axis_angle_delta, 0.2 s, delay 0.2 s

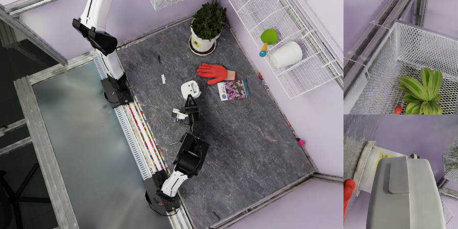R 319 64 88, 31 95 -2, -31 12 94, 39. L 395 505 455, 81 32 -50, 37 -93 1, 13. Camera 117 -124 941, 9 17 -98, 90 -43 0

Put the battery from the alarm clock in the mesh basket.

right gripper: 0.0
left position: 2.9 1.4 -6.0; rotation: -0.14 0.56 -0.82 16.7; gripper: 0.8
